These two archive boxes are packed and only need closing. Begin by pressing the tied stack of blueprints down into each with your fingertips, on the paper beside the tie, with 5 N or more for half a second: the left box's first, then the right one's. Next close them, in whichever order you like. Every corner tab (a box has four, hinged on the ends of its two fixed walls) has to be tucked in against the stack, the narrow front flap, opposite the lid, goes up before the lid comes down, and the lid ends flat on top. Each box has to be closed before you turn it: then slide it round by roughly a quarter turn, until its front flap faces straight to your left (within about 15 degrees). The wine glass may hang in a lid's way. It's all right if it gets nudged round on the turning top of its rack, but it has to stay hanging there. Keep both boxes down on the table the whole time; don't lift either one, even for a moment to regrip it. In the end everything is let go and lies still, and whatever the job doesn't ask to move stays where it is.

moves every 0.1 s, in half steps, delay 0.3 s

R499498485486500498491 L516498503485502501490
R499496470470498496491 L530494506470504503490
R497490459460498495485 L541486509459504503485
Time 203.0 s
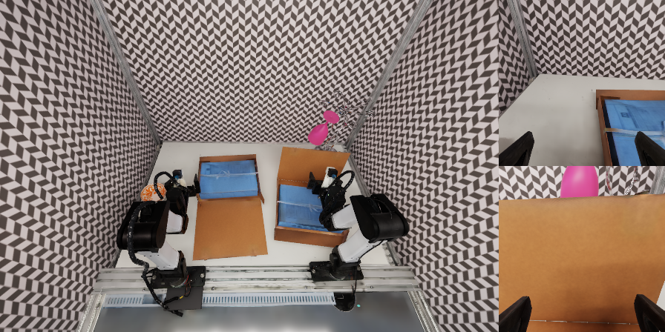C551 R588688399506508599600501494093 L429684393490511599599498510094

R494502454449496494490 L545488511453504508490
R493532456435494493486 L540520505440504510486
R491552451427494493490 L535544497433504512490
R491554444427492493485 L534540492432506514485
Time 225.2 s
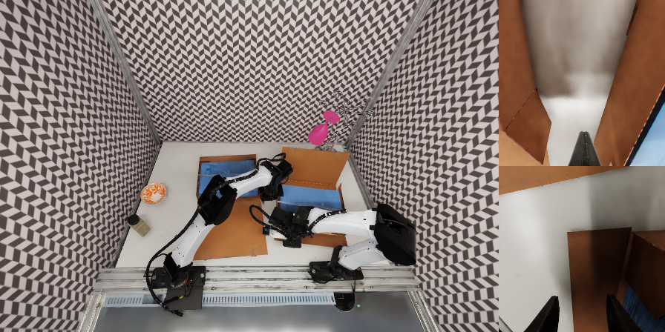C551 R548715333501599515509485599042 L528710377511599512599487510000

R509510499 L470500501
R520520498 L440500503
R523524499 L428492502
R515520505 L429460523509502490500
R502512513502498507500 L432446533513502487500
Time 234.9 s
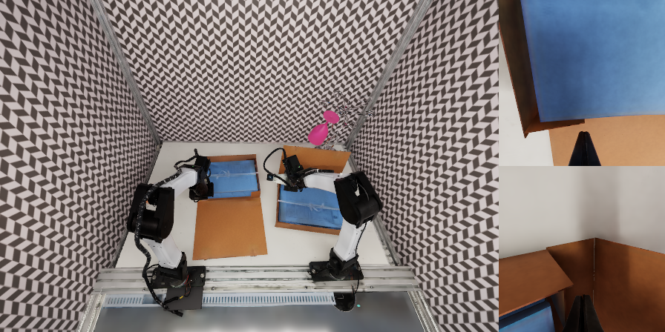C551 R554711405496586552511449585000 L451706376503598518600495508000

R543442491500490500500 L488458542507510479500
R564466485498492499500 L488484557507512477500
R571486481496494499500 L490504568507516477500
R569498476494492500500 L496514577509518478500
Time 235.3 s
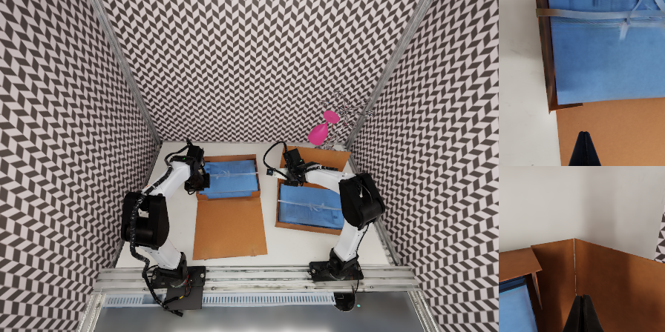C551 R553703407494584553509447584000 L450693380508597524599490507000

R565500475496492501500 L497510585514520477500
R564496479497492503500 L497502592518522477500
R561492480499492504500 L496500596521522475500
R560490484501492504500 L497502594523524476500
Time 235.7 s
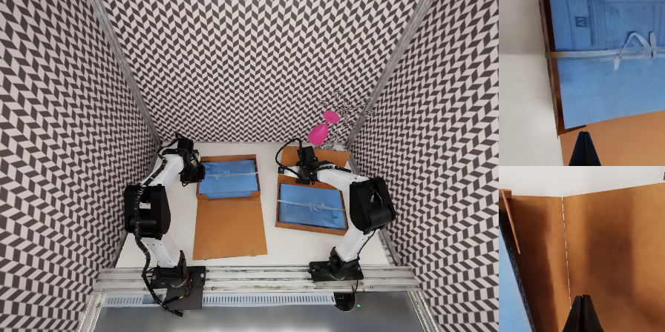C551 R568700407497585553510448585000 L446691391521594528598478502000

R558492483501492504500 L500504590522524478500
R558492483501492504500 L500502590524526478500
R557492485501492504500 L499502592528526480500
R557492487501492504500 L497502592530526478500
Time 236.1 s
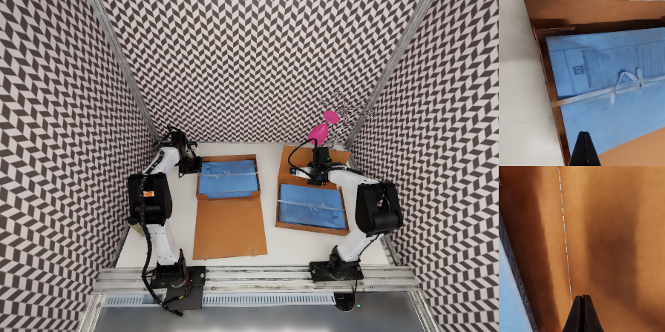C551 R581700405499586552512449585000 L444691405533588534594468491000

R557492485500492506500 L495504591532526479500
R556494485500492506500 L497502594534528480500
R556494483500492506500 L497502594538530481500
R554492484500492506500 L497502592540530481500
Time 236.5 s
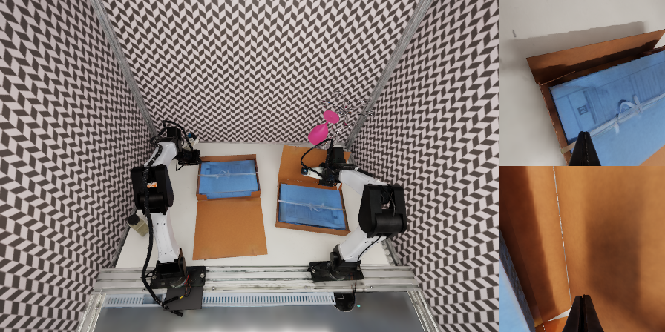C551 R594700404500586552514449585000 L442691420544580541590462477000

R553492486500492506500 L496502589541530484500
R554490490500492506500 L496502589543530485500
R554490495501492504500 L496502589546530488500
R555492499501492504500 L497510579548532488500
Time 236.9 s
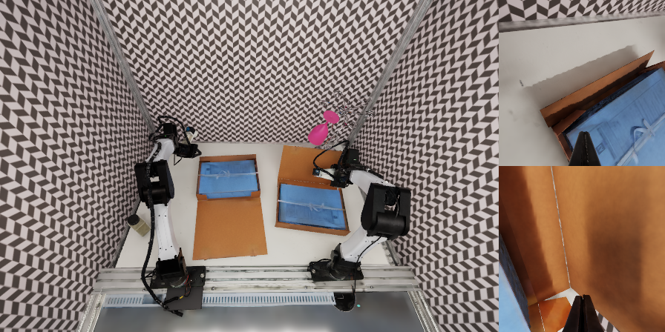C551 R606700403500586551516450585000 L441691433554570547584460463000

R556498497500492506500 L498516571549532491500
R556500495498492506500 L500540552540528492500
R556500495500490506500 L501558540533526494500
R539514498499488504500 L504572520523522495500
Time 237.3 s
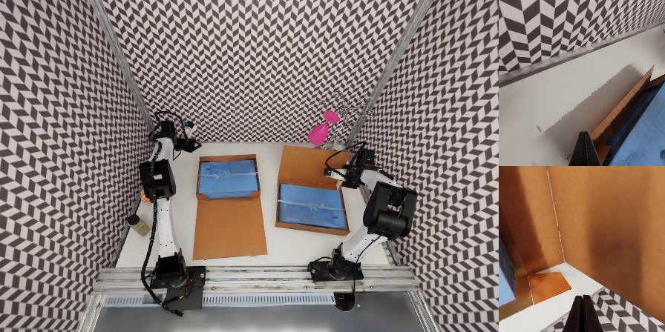C551 R620699401502586551518449584000 L439691449564555553575468442000

R520526498499486504500 L503570509518518495500
R504534501499484502500 L503562499515514494500
R496522507503486503500 L501544498510510495500
R489522507503486503500 L501546496508510494500
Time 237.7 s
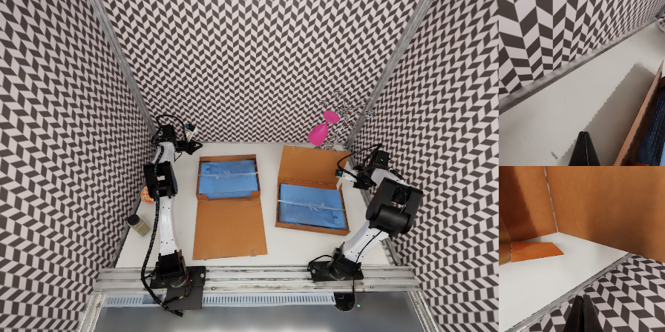C551 R632700400503586550519450585000 L439699455571547553568475431000

R484526503503488503500 L502550494504508495500
R481532500501490504500 L502554492502508494500
R480534498501490504500 L502556492500506494500
R481530500501490504500 L501556490500506494500
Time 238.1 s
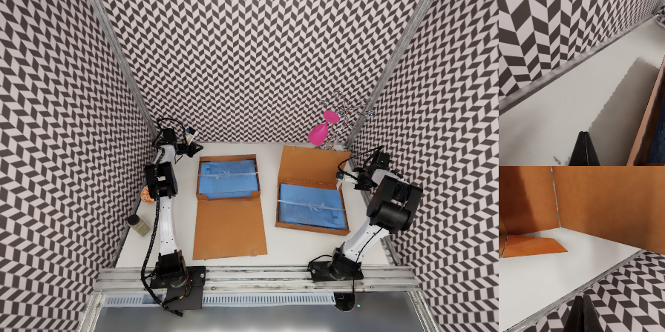C551 R633703401502586550514450585000 L439702455573544553565479427000

R481526500501490504500 L501556490499506496500
R481526500501492504500 L501556490499506496500
R481526500501492504500 L501554490499506496500
R482522498501492504500 L501548490497506495500
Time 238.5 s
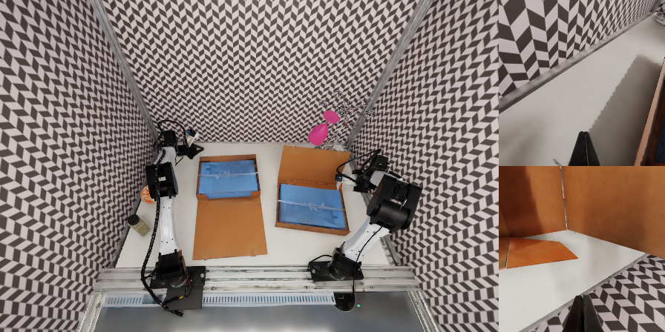C551 R633707400502587550512450586000 L439705455574542552564480426000

R483516501501492504500 L501542490497504495500
R481512500501494504500 L501536492497504495500
R482512498500494506500 L501532492497504495500
R482512498500494506500 L501532492497504495500
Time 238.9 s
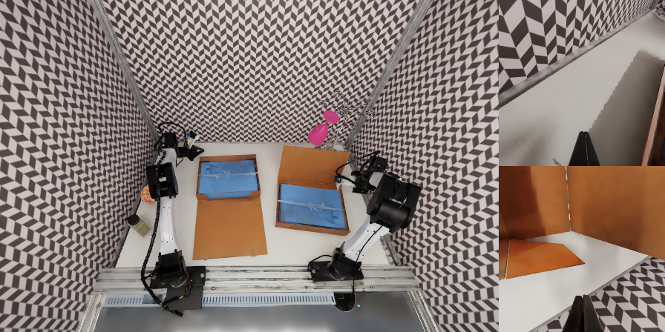C551 R633709400502586550511450586000 L439708455575542551563481425000

R480512498498494506500 L501530492498502493500
R482510498498494506500 L500528494497502495500
R485508499499496504500 L500518494
R489504501 L501508498
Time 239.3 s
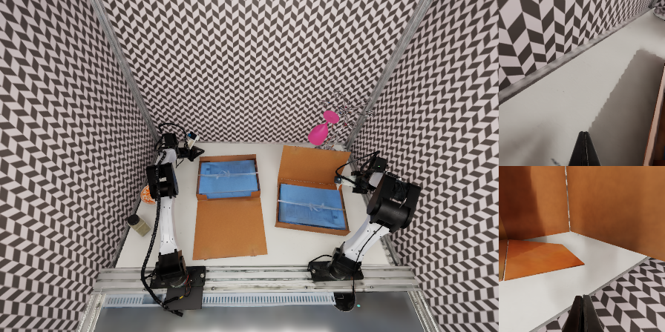C551 R633709400502586551510449586000 L439710455575542551562481424000

R492502499
hold
hold
hold
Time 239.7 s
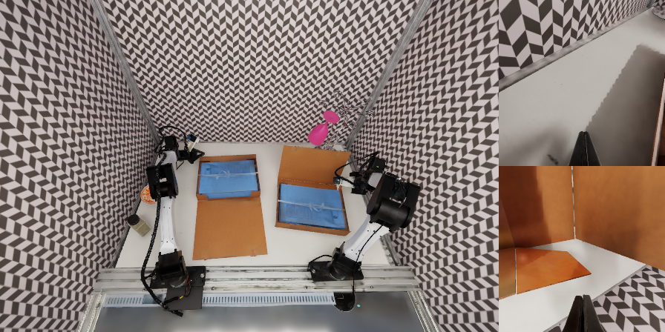C551 R631710400499586550510450586000 L439713454576541550561479424000

hold
R472500501 L501500485
R442500504 L501502471
R429498506 L499498464
R428486508503506497500 L497462470
R426480507504508499500 L499454470
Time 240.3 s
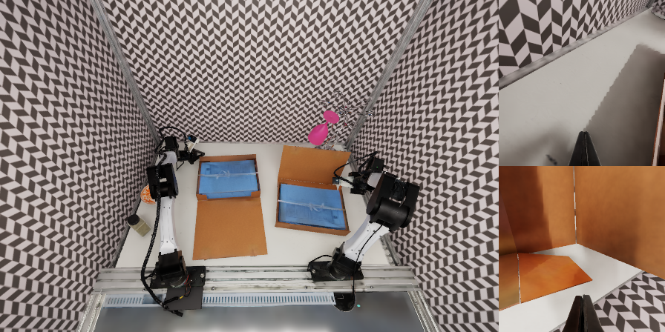C551 R628711400498587550509451587000 L439715452577541549561478424000

R437478507505510497500 L499448472
R464474494508512496500 L499444470
R482476477508514496500 L502438469508498502500
R504476468508514494500 L501438471510498503500
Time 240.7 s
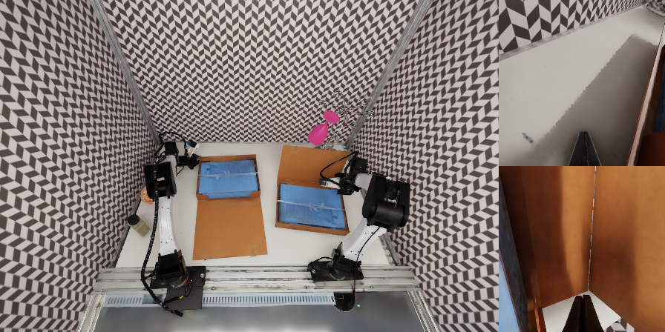C551 R615713400495588547506453588000 L440717447577541548560476424000

R513476466506512494500 L501438477511500504500
R516472489504510495500 L504442487511500504500
R520464511499510496500 L505450491510502503500
R519446513497510497500 L500450513510502503500
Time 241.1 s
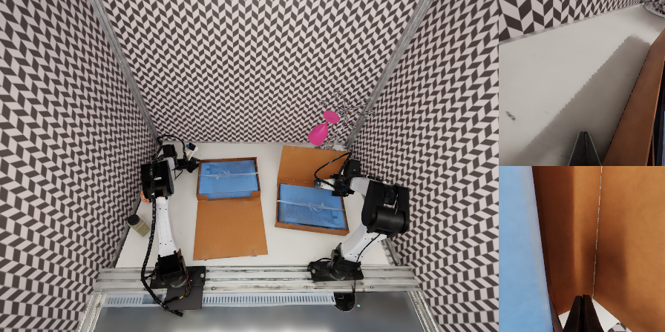C551 R607712398495587549507451587000 L440716440577542548561474425000

R519424513497512497500 L493446529508502502500
R513432492496514499500 L494416530504502499514
R506444470494514500500 L499400521499502496506
R502454461494514500500 L506412500490502492500
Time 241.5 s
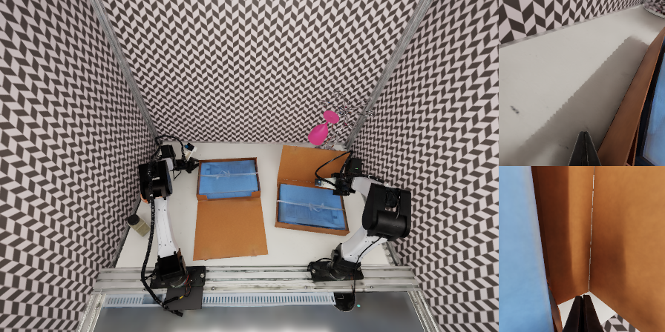C551 R608707398496587550507451587000 L438713439576542550562476426000

R500460456494514500500 L532418485487506489500
R499466451492514499500 L553412480490508491506
R499472453494512498500 L559410481494508492506
R498478449492512499500 L578412479502510494507
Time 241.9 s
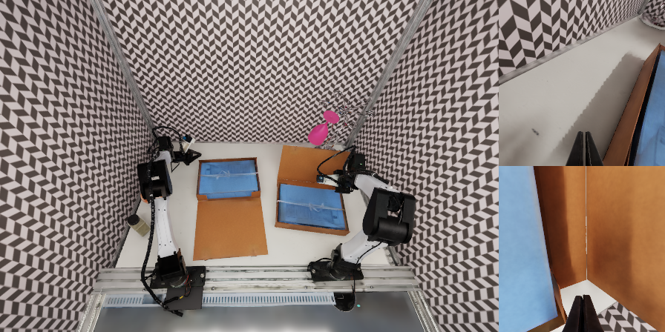C551 R607701394496588547511454588000 L438703443577540550561476425003

R497484444492514499500 L590422477508512496500
R497486446490514499500 L588438476509512497500
R495484444492514499500 L588446481513512498505
R497484444492512498500 L587446484516512497505
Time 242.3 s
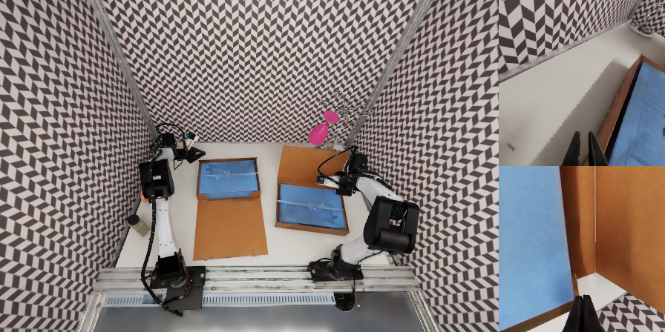C551 R606698389496589545514456589000 L444699441580540545558470424009

R499484445492512498500 L583442485518512497500
R497484444490512497500 L586436488520512498505
R497486444490512499500 L588432489521512499505
R497488444490512499500 L584436488521510499500
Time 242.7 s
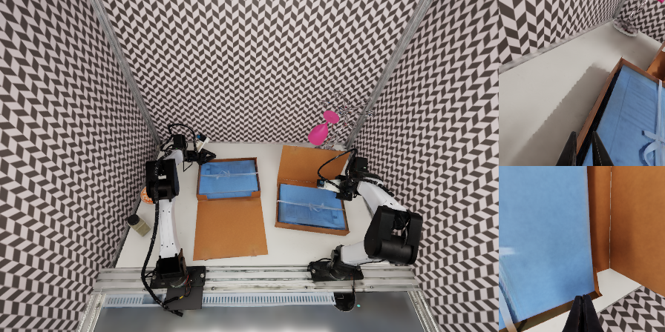C551 R604697381497591541518461590000 L460698436584538539551468420015

R496488442490512499500 L584438488521510499505
R496488442490512497500 L584440488520510498505
R495488444490512497500 L579440490520508498500
R496488442490512497500 L582442489520508498505
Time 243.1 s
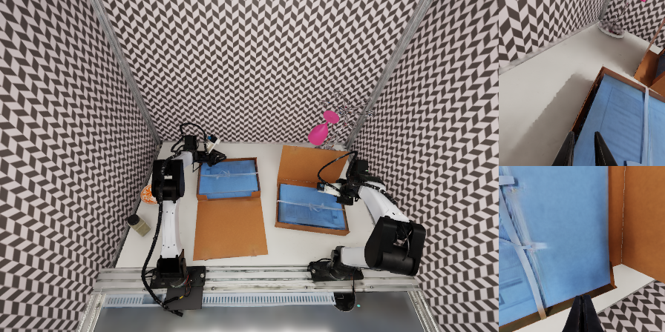C551 R602695374497593537520464591000 L474696433587535533544471415020

R498488441490512497500 L583440490520506498505
R498490442490512497500 L578442492520506498500
R497490440489512496500 L581440491520504498505
R497490440488512498500 L583442491520504498505
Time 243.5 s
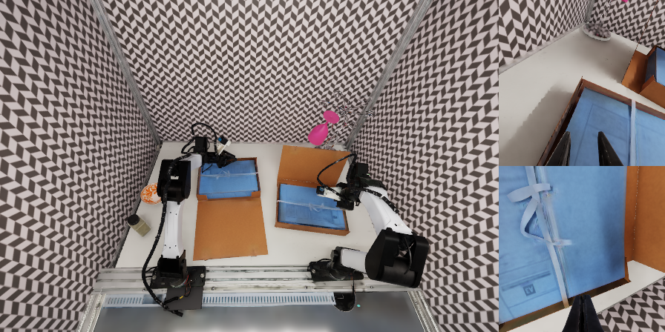C551 R600694366497594534523468592000 L488695429591532528537473411027

R498492441489510496500 L578444492520504498500
R497492438489510496500 L583444491518504497505
R495492437489510496500 L583446491518504495505
R497492440489510496500 L580448495516502495500
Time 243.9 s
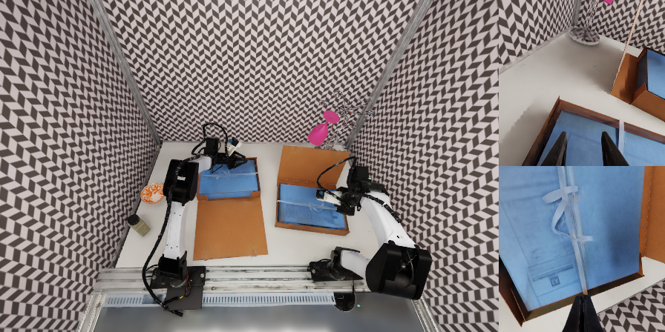C551 R598692359497595530525471592000 L501694426593530523530476408032

R497492438489510496500 L583450498516502495505
R499492439489508496500 L582456500515502494505
R498494441489508496500 L579460503515502494500
R502496454489508494500 L556472508509498497500
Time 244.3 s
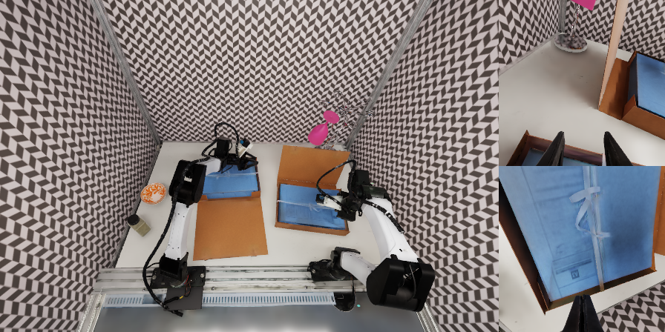C551 R596690352497596528527474593000 L515691422595527518524479405038

R503498459491506495500 L546482509507496498505
R504498463491506495500 L539484511505496497505
R505496466494506494500 L538482512508496496500
R504494468494506494500 L539480511508496496500
